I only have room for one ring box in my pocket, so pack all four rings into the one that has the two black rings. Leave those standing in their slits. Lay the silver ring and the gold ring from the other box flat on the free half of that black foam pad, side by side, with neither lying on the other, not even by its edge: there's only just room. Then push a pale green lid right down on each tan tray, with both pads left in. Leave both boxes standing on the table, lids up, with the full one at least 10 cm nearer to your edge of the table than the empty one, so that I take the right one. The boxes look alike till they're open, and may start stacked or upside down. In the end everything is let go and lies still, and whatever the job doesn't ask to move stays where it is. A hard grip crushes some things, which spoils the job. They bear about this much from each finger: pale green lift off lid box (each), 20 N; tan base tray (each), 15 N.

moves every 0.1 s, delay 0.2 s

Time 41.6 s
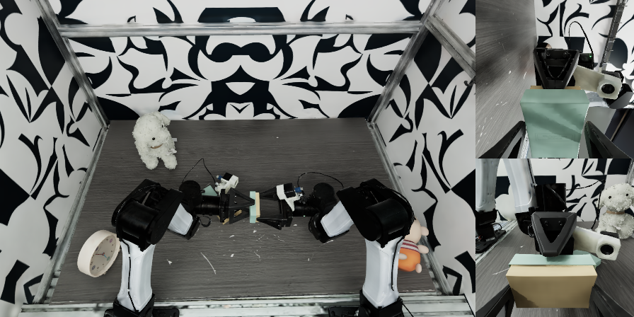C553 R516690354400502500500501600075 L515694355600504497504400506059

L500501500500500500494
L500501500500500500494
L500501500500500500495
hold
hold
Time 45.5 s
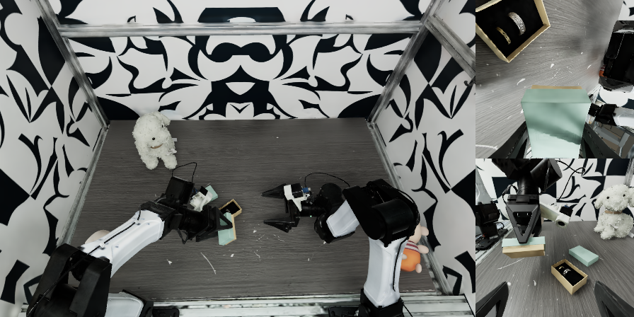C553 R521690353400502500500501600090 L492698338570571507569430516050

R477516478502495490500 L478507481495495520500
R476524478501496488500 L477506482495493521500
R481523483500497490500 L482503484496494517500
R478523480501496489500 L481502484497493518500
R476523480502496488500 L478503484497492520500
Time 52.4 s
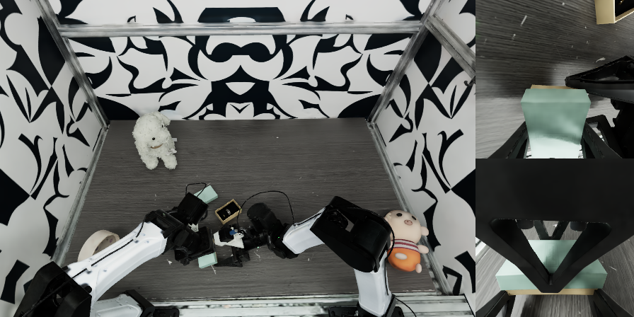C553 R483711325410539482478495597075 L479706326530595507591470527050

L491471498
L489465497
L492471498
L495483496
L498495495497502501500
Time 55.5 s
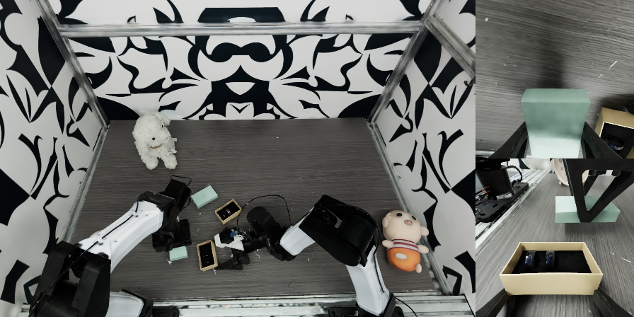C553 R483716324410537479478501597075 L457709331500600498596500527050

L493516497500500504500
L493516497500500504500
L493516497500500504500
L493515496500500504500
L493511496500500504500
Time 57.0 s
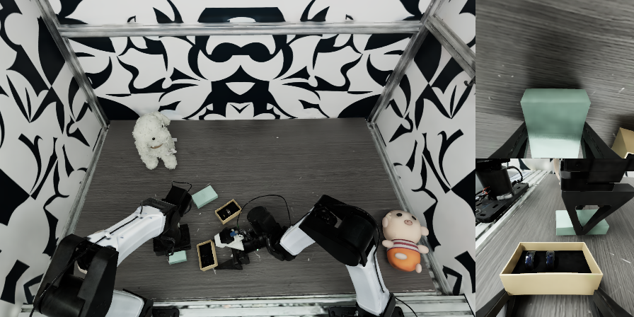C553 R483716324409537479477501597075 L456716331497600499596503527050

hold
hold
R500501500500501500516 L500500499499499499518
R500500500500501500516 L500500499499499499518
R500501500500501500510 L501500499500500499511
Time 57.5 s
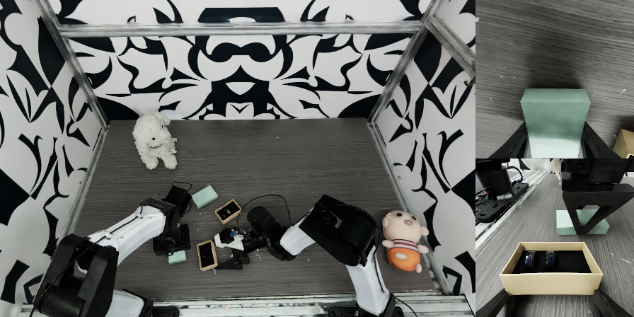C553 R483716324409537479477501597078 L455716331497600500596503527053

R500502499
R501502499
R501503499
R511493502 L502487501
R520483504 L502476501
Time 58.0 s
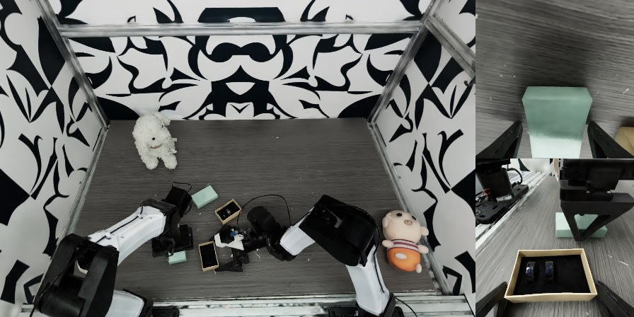C553 R482715324409536479478500597090 L455716331496600499596504527067

R524477508500504500500 L509467508499498499500
R522471511500507501500 L518462516499496498500
R514476509501509502500 L527473522497492497495
R509485507500512501500 L532488520494491496495
R506489509500515500500 L534498519492489496494
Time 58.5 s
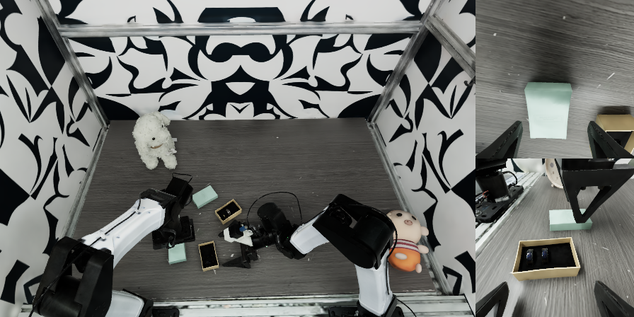C553 R490711328408537486485501599090 L459706337498600501595502530065

R503487510502512501500 L525498513494491497494
R500482513503513503500 L528496518495490496494
R499481513504514504500 L531495520495490496494
R501483513504516504500 L537496526495489495494
R500483510503512504500 L529497518496491496494
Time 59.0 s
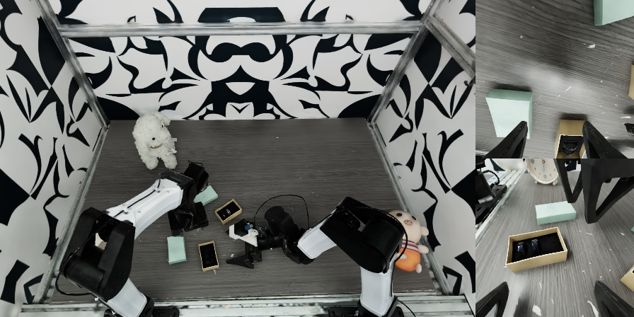C553 R493712331408540499500503600090 L468707344501600494592501539055

R499481512504513504500 L528497516495491496494
R499480514504515504500 L530497518494490497494
R500480513504517504500 L537497525494489496494
R500481511504513504500 L529498517494491497494
R500481513504514504500 L527498514494491497494
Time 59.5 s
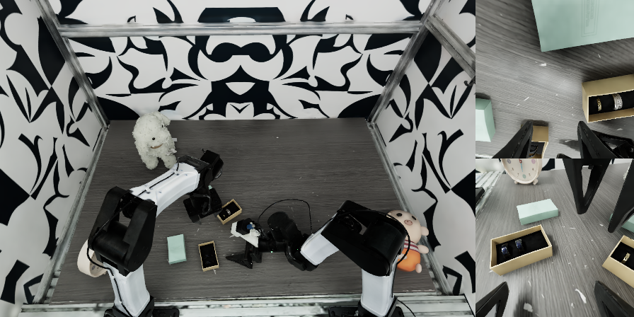C553 R495713334410541514517503599090 L480707354506599491587499548044

R501481515504515504500 L528497514493490497494
R502481514504517504500 L536498521493490496494
R501481511504513504500 L528499514493492497494
R502481514504516504500 L516500503494495498494
R504480518504521504500 L505499493494497500494
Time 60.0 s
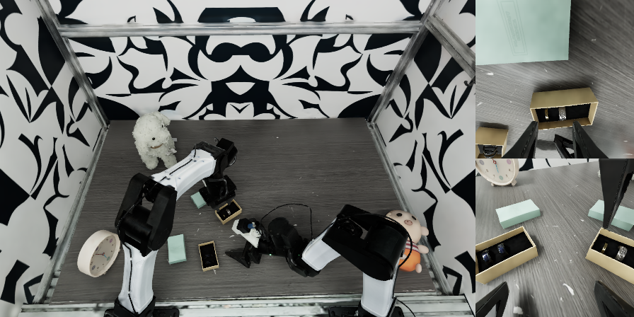C553 R497712338414542530534502594090 L493708366513598489581496558032

R506480520504525504500 L503498493496498500494
R507480521504527504500 L503498495497499500494
R509479524504529504500 L504498496498499500494
R510480525504530504500 L504498497498500500494
R510480525504531504500 L503499498499500500495
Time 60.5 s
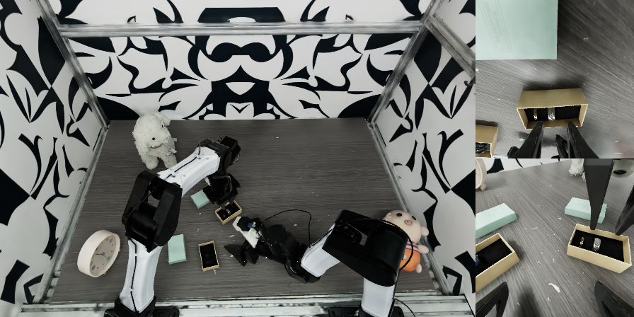C553 R499712343424542549554500584090 L493708364513598485579498561022

R509482525504531504500
R505486522504524504500
R504492519503517503500
R503500515502511501500
R500503512501507501500
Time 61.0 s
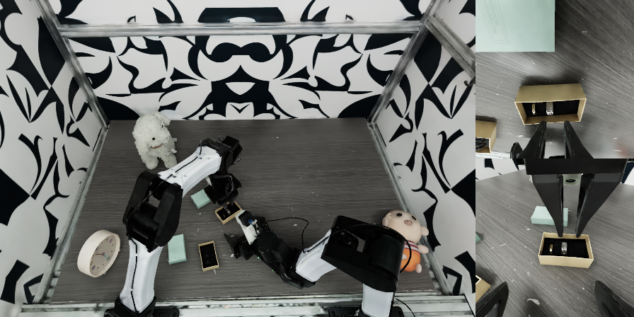C553 R502709351442538572578499563090 L494707364514598484579499561017

R497500511501505502500
R495496511502504503500
R494494511503503503500
R495492509503503503500
R496490508503503503500
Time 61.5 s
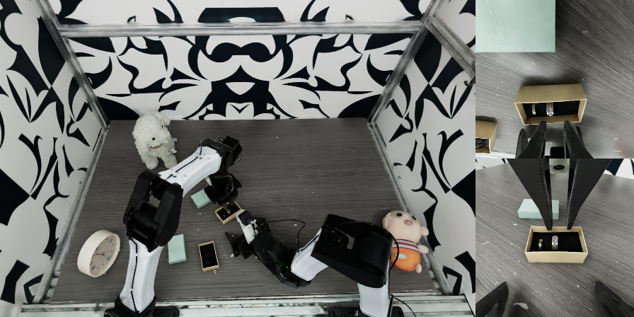C553 R503714352446541574580497560090 L494707364513598484579499561017

R496488508503503504500
R496488508503503504500
R496488507503502504500
R496489507503502503500
R497490506502502503500
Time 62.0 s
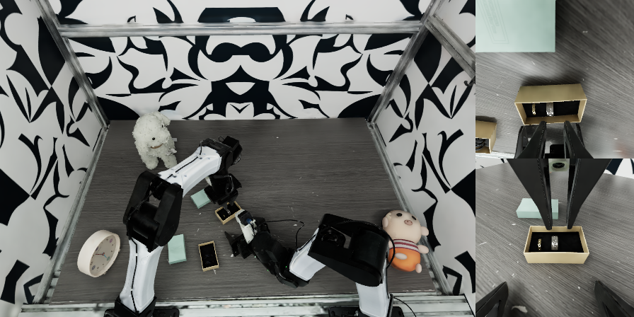C553 R503714353447540575581497559090 L494707364513598484579499561017

R499493504
R500496502
R500498501
hold
hold
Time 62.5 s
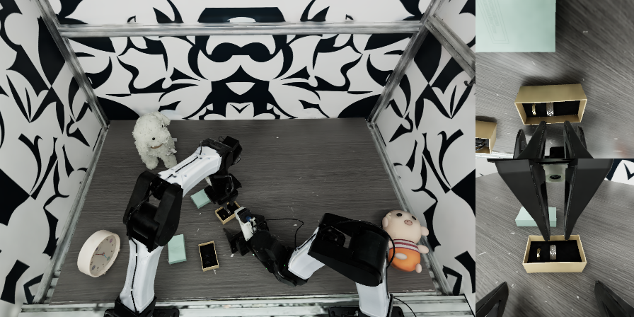C553 R502712354447538576582498557090 L494707364513598484579499561017

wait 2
R496500506500499500500
R494501510
R493502511500498500500
R493509507499496498500
R493514503499496497500
R492514502499496496500
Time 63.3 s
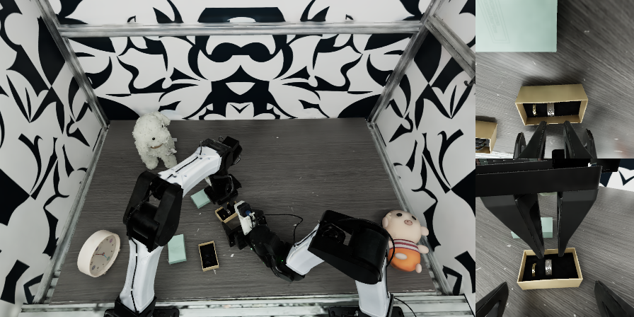C553 R501709359448535578583500555090 L494707364513598484579499561017

R492511502499496497500
R493510503499496497500
R495511503499496497500
R495514502499496496500
R496513499499496496500
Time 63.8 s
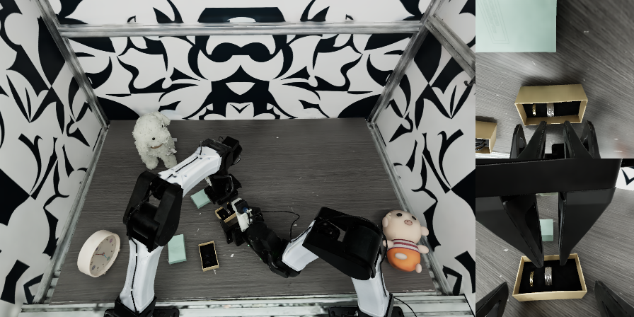C553 R499710361447535578583501556090 L494707364513598484579499561017

R497511497499496497500
R497509496499496497500
R498509496499497497500
R498509496499497497500
R498509496499497497500
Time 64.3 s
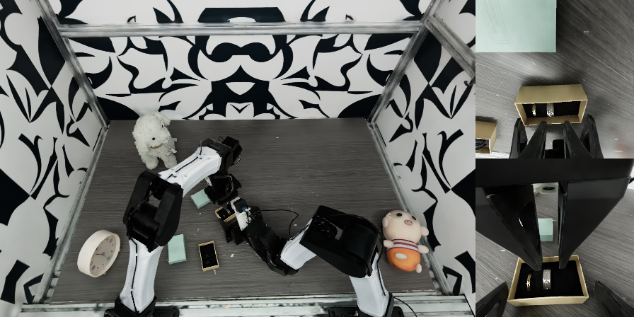C553 R498712362447535577582500557090 L494707364513598484579499561017

R498508497499497497500
R499505498
R499503498
R500502499
hold
hold
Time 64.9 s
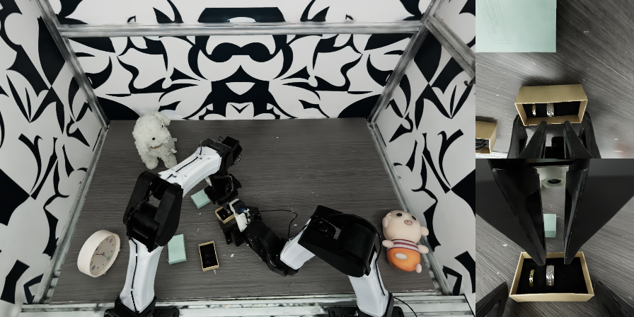C553 R498713362446537576581499559090 L494707364513598484579499561017

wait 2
R501501500500500500495
R500501500500500500495
R500501500500500500495
R500500500500500500495
R500499500500500500495
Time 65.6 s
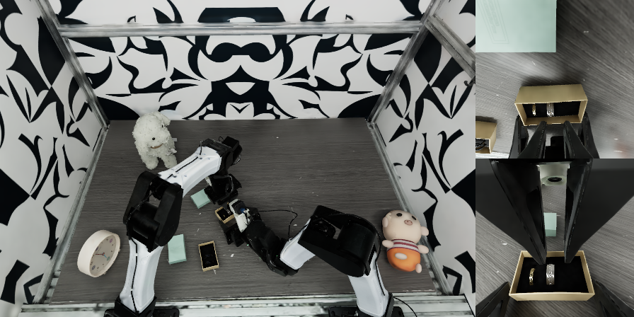C553 R498714361446537575581498559085 L494707364513598484579499561017

R500499500500500500495
R500499500500500500495
R500499500500500500495
R500499500500500500495
hold
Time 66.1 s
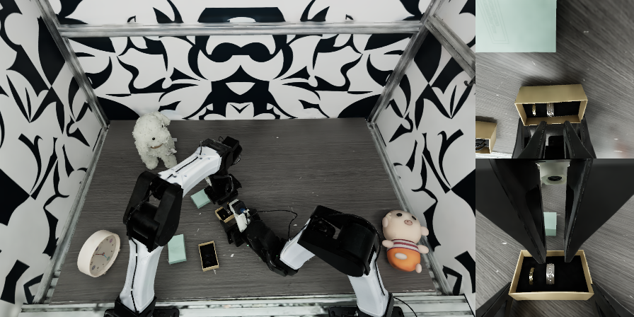C553 R498714361446537575581498559076 L494707364513598484579499561017

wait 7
L500504499498500500500
L500508497497500501500
L500509496496500502500
L500511496496500502500
L500510496496500502500
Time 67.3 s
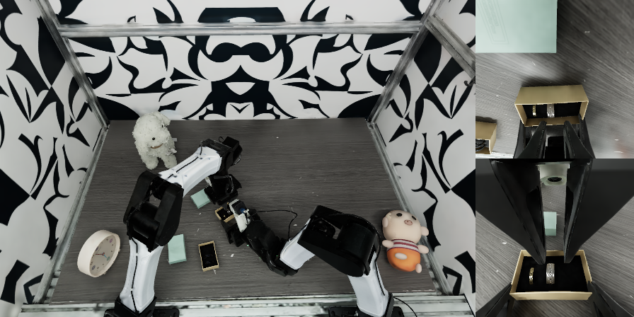C553 R498714361446537575581498559075 L494708364513598484579500561017

L500509496496500501500
L500506497497500501500
L500506497
L500506497497500501500
L500505497
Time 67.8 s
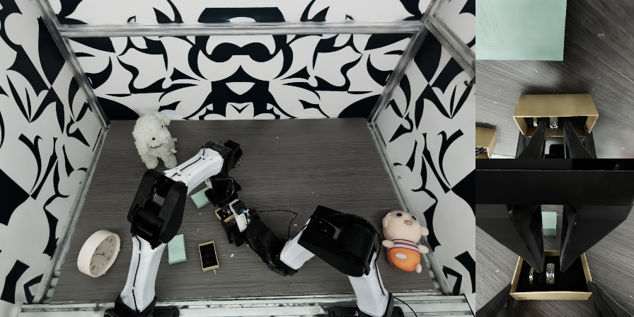C553 R498714361446537575581498559075 L493712363511597480579503561017

L500505497
L500502498
L501500498
L501500498
hold
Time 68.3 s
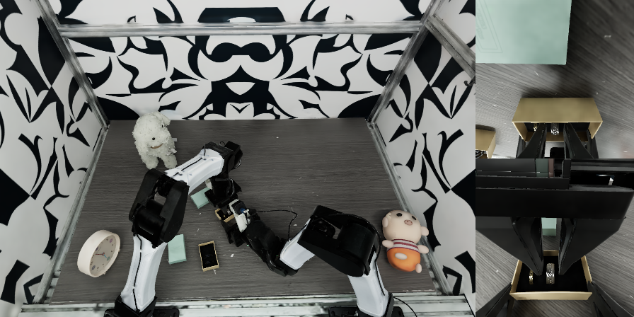C553 R498714361446537575581498559075 L493713363510597479579505561017

L501498499
L502498500
L502498501
L502498501
hold
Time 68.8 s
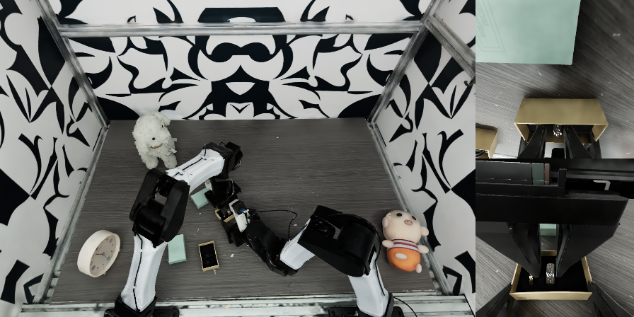C553 R498714361446538575581498559075 L493713362510597478579506561017

hold
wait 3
L500500500500500500495
L500500500500500500495
L500500500500500500493
L500500500500500500494
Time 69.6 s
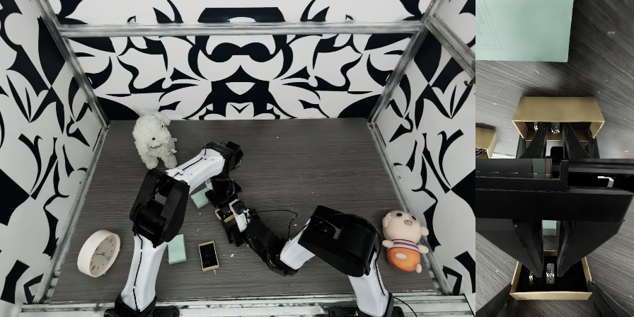C553 R498714361446538575581498559075 L494713362510597478579505561012

L500500500500500500495
L500500500500500500495
L500500500500500500495
L500500500500500500495
L500495501502500499505
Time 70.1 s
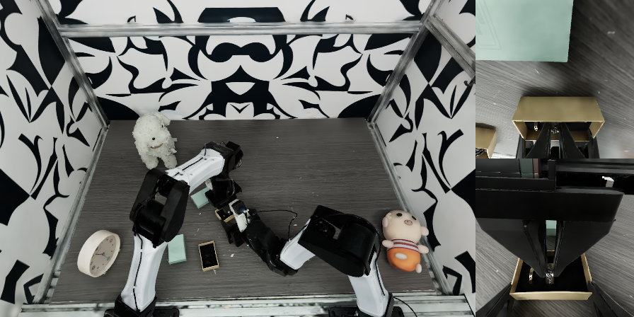C553 R498714361446538575581498559075 L494713362510597478579505561007

L501489503503500498500
L501484504505500498500
L502478505506500497500
L501465505505500497500
L500453506504499498500
L497442504502500499500
L493440500500500500500
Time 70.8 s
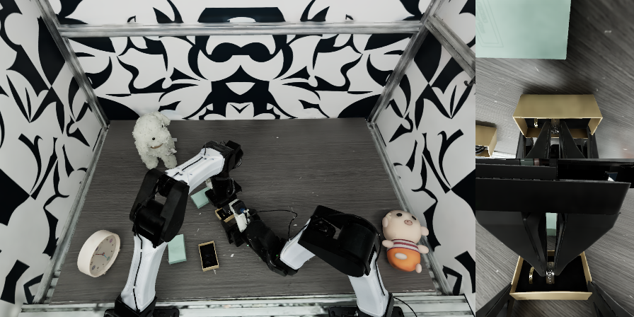C553 R498714362446538575581498559075 L494709363511597478579505561007

L486454489503502497500
L482470481507505494500
L479484475512508490500
L482489483518509485500
L488493490523510482500
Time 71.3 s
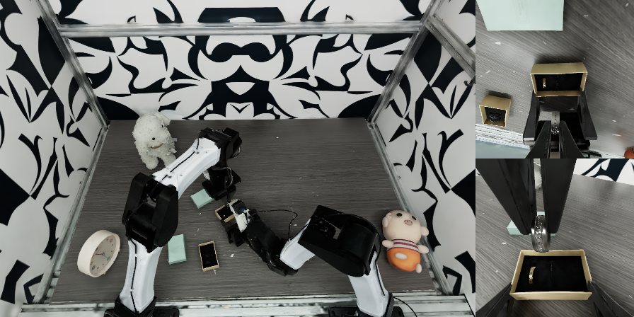C553 R498714362446538575581498559075 L491696358513597480581501558007

L492496495526511480500
L494497496527512479500
L496496496528512479500
L496496490527511480500
L497496484527511480500
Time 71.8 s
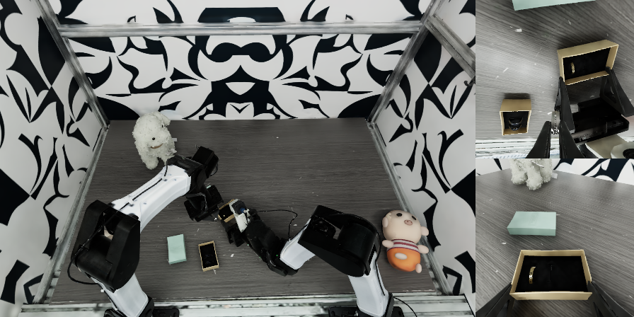C553 R498714362446538575581498559075 L483699347530595496584476548007

L499494489523510484500
L500493490522509485500
L502493492521508486500
L500496488519508487500
L500494491517507489500
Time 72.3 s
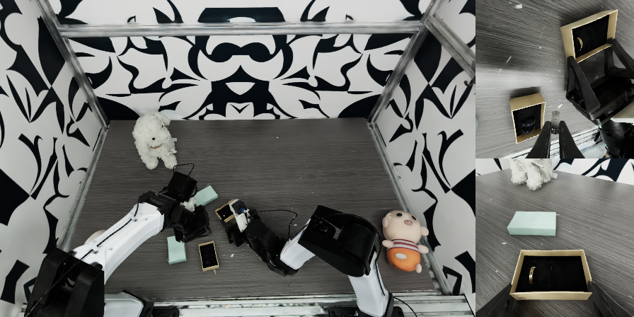C553 R498714362446538575581498559075 L480700337544589509583455535007

L502497499515505491500
L503501502512504493500
L503503504510503494500
L503502505510503495500
L503501506511503495500
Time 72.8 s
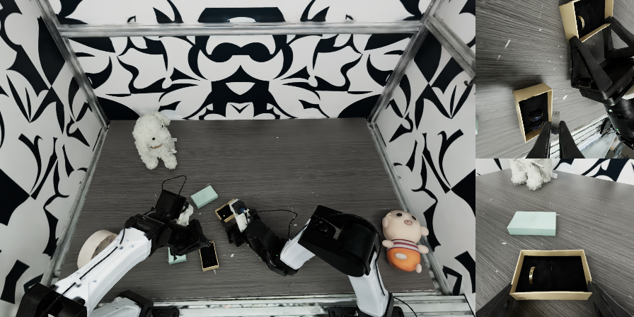C553 R498714362446538575581498559075 L479703330552584514580446526007

L502500506511503495500
L502501505510502495500
L502499506510502495500
L503496507509502496500
L503494509509502496500
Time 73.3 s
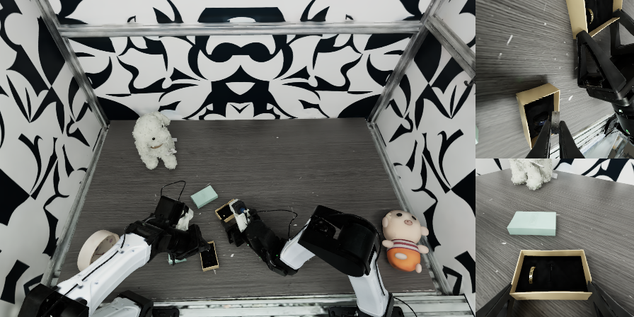C553 R498714362446538575581498559075 L478707329554583515579444524007

L503493509509501496500
L503493509509501496500
L502494508508501496500
L502494507507501497500
L502496505505501498500
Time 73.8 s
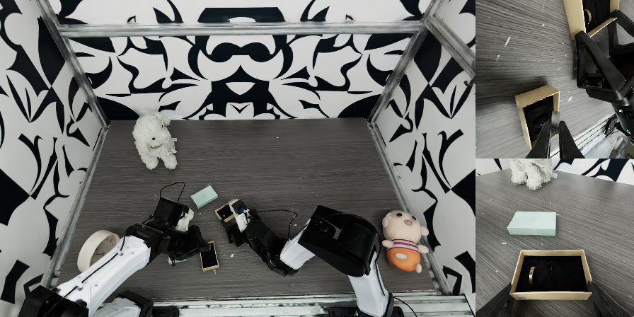C553 R498714362446538575581498559075 L479706330555581518578442522007

L501498502
hold
hold
hold
hold
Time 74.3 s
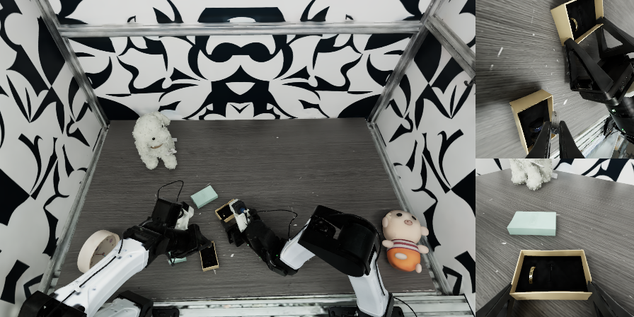C553 R498714362446538575581498559075 L479705331558579522577439517007

L498506498497499501500
L497510496495499502500
L496513495493499502500
L497512496494499502500
L497511495494499502500
L498511495494500502500
L498512495493500503500
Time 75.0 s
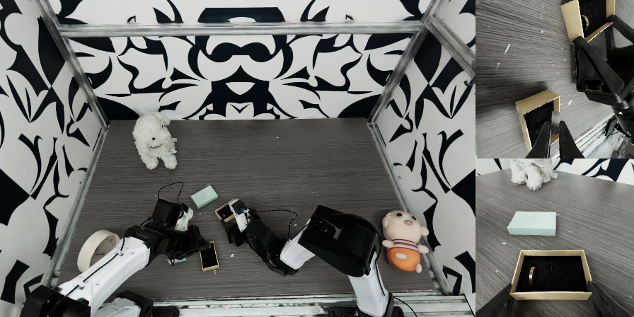C553 R498714362446538575581498559075 L478708331556580519578441521007

L498511495494500502500
L499508496495500502500
L499507496495500502500
L499507496495500502500
L499505497496500501500
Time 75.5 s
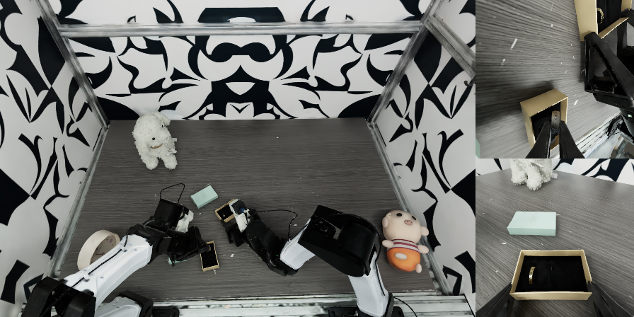C553 R498714362446538575581498559075 L478710330555582516579443523007

L499503498
L499503498
L499503498
L500503497
L500502498
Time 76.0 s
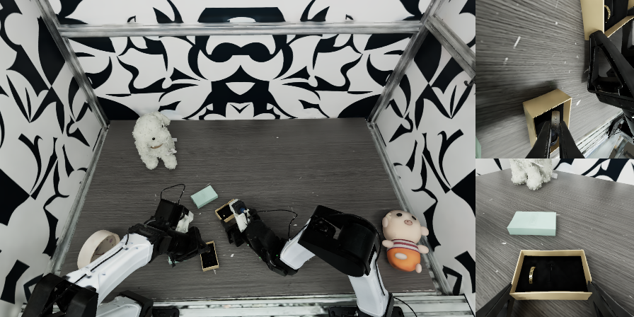C553 R498714362446538575581498559075 L478711330555582514579443524007

hold
hold
hold
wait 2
L499500499499500501514
L499500500500499501506
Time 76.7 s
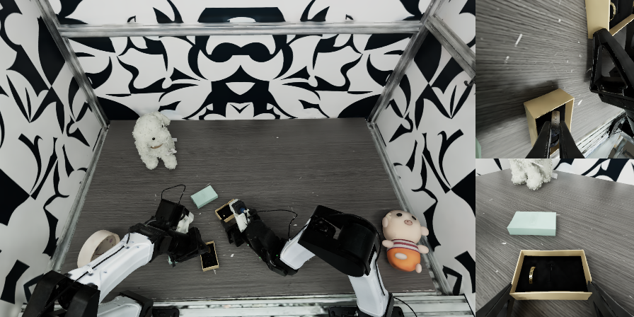C553 R498714362446538575581498559075 L478712329555583513579444524007

hold
L500499503
L500498503
L500498503
L500499503
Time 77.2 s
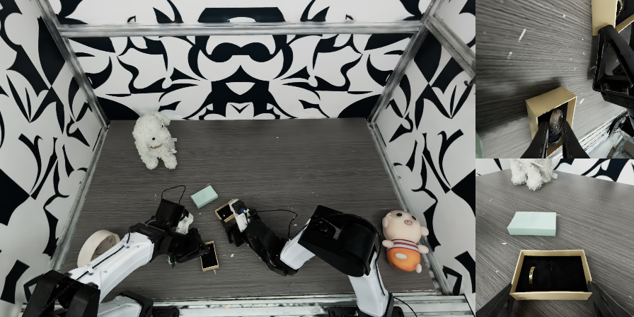C553 R498714362446537575581498559075 L477712328554583512579445526013

L497495502
L494492501
L492489500
L491488498
L492482500499502501500
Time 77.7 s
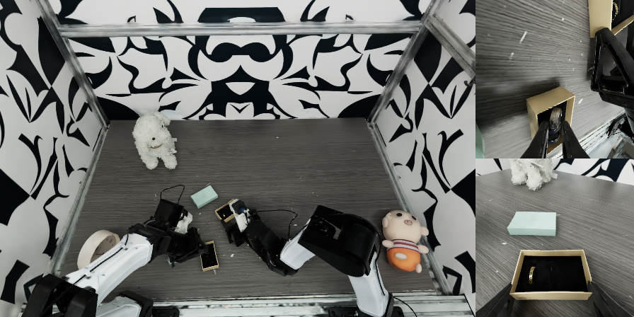C553 R498714362446537575581498559075 L477711329554583513579445526013

L492476500497502502500
L499481513492498506500
L505490521487495511500
L509503528482491515500
L510509530480489518500
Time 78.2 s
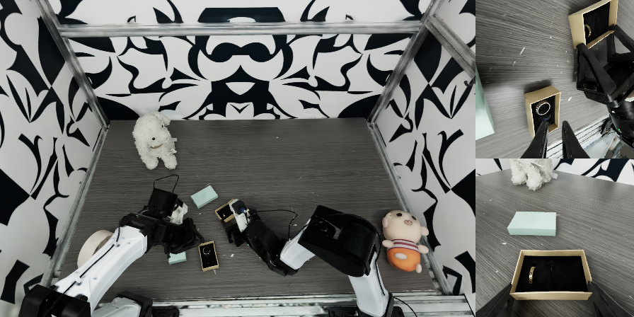C553 R498714362446537575581498559075 L475701335550585514580448529013

L510508531481487519500
L512507531481486519500
L505507517485489515500
L505508511486490514500
L504508507486491513500
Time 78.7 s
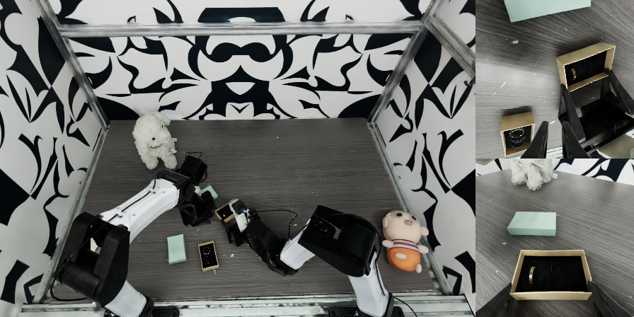C553 R498714362446537575581498559075 L484702352533594502583470546013

L509508510486492513500
L508509508487493512500
L503511502488494511500
L500513498489495509500
L499514496490496508500
